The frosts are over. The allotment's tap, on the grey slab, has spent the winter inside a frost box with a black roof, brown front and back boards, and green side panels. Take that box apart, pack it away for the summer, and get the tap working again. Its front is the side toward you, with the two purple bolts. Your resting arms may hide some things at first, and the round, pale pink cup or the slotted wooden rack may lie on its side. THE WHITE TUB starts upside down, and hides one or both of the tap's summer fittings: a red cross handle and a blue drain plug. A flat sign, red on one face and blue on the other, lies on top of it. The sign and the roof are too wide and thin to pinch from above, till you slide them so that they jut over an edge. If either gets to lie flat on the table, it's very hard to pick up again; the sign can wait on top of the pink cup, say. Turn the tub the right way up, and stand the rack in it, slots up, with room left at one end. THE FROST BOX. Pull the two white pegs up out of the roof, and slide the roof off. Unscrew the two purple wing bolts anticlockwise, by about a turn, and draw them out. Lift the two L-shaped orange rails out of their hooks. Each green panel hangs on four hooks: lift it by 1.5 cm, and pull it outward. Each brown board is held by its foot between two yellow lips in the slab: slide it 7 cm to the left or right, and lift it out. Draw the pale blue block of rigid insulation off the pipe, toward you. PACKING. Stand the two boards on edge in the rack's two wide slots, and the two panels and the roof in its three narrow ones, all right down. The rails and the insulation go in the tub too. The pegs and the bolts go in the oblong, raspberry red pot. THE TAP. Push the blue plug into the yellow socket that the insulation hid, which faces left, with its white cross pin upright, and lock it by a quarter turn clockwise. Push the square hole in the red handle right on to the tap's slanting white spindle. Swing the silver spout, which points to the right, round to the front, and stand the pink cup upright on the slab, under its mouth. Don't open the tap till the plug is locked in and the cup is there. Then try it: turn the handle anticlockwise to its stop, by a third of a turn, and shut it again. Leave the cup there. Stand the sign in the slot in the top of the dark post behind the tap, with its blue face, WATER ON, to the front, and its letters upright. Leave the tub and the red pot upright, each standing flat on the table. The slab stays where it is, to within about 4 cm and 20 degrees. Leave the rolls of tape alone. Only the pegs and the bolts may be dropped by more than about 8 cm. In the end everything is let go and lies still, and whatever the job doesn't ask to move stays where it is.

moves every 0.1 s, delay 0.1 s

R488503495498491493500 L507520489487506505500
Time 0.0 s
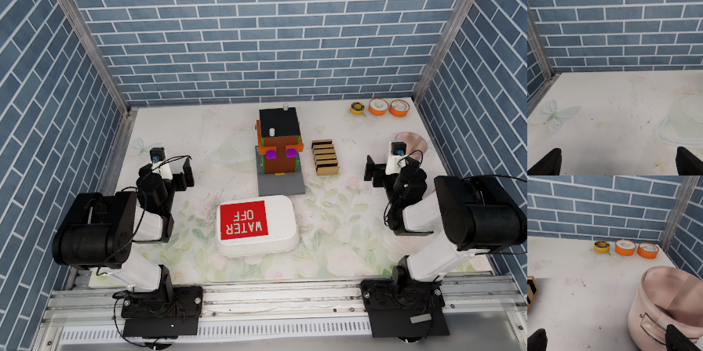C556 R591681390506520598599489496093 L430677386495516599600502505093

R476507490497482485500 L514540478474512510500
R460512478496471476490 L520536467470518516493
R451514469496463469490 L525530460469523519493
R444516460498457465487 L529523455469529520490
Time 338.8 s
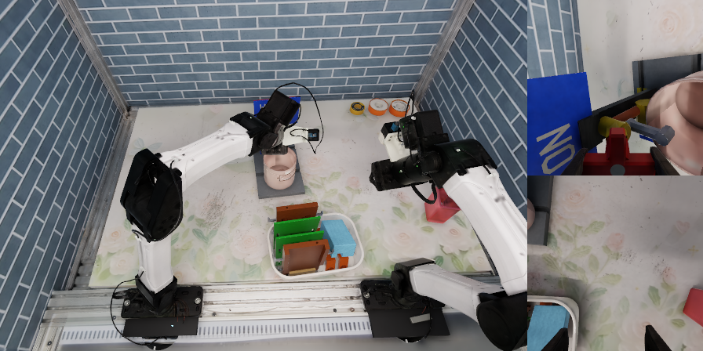C556 R575658355491589545598500520059 L510662397518571568499569428051

L502501501502508506490
L502501501502508506490
L502501501502508506490
L502501501502508506490
L502501500502508506490
L502501501502508506490
L502501501502508506490
L502501500502508506526
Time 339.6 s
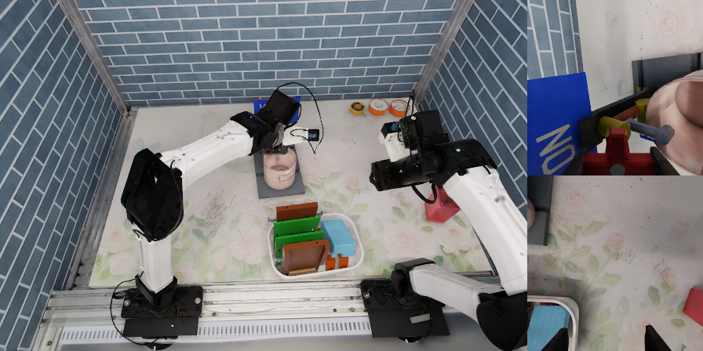C556 R575658355491589545598500520059 L510662397518571568498569428051

L502501501502507506526
L502501500502507506523
L499495501503504504500
L498490501504502502500
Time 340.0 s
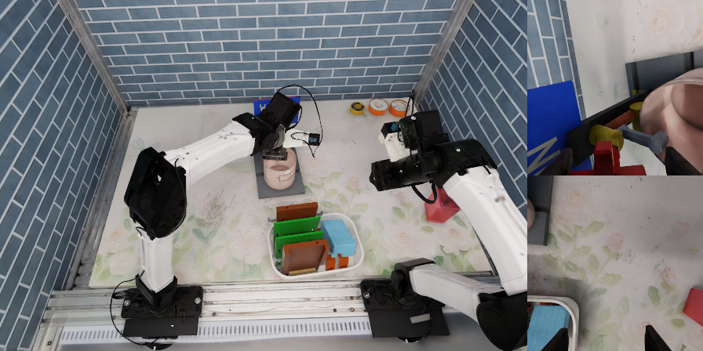C556 R575658355491589545598500520059 L511665397519573565491568427076

L498490501503501501500
L493485491501499500500
L488481482499497500500
L482474471497492496500
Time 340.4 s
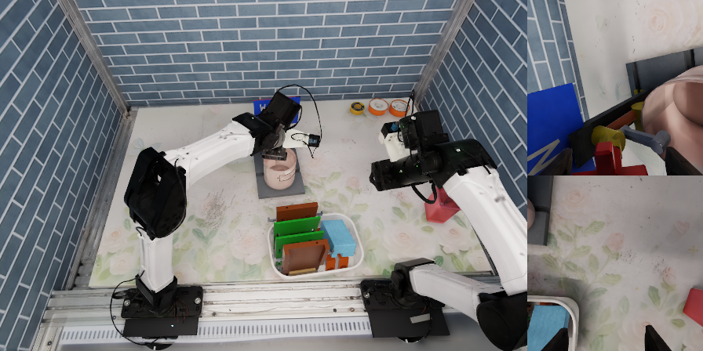C556 R575658355491589545598500520059 L511664396520573566489568428076

L476471463495488492500
L459484456489478486500
L444499452483470482500
L429511449478461478494
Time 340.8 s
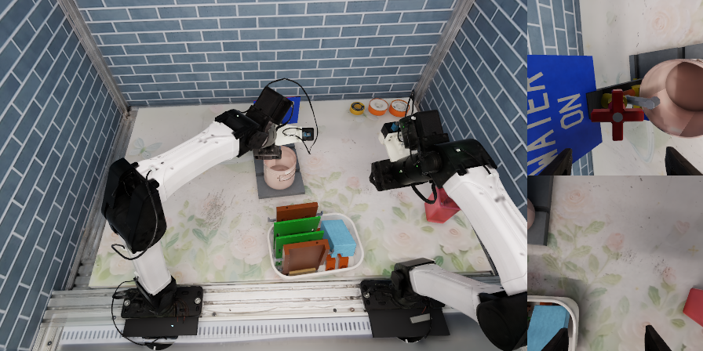C556 R575658355491589545598500520059 L504655388520572566504567426076

L422514448476456475494
L419514448476452473493
L420512445476451472500
L424512445478451472495
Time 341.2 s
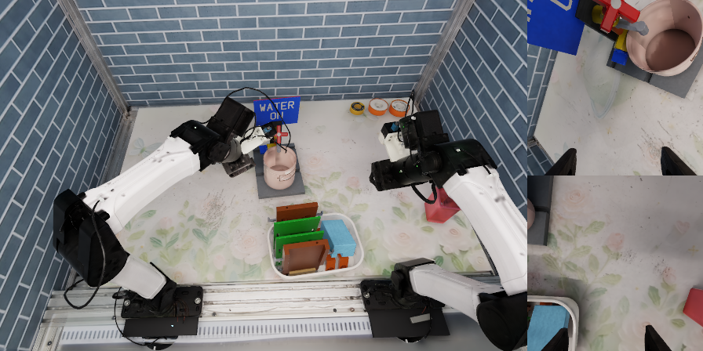C556 R575658355491589545598500520059 L480655373512579560550547427068

L425513446478452472500
L432514451481456475500
L440513456483460478500
L457513464486470483500
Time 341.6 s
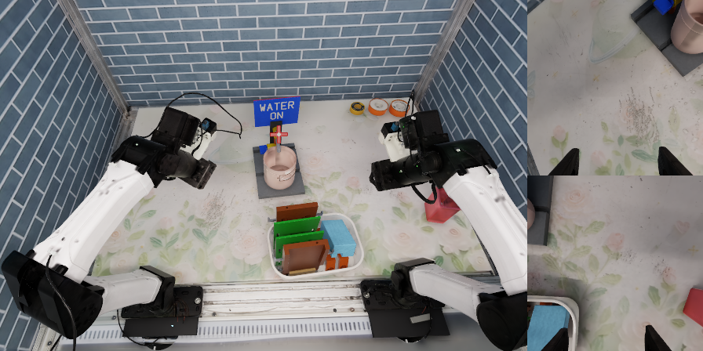C556 R575658355491589545598500520059 L453654359508584554591516462065

L469513470488477486500
L481513477490484490500
L487513481491489493500
L494511485492494496500
